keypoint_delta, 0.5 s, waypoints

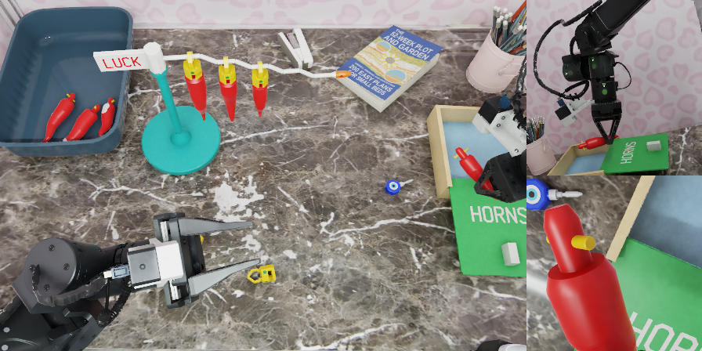R 356 593 288, -21 96 18, 93 14 35, 18. L -20 449 144, 96 -23 12, 19 32 -93, 38. Camera 716, 0 89 46, 100 0 0

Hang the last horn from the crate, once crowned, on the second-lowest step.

R466479450468482501428482499 L494502481486519433518513423
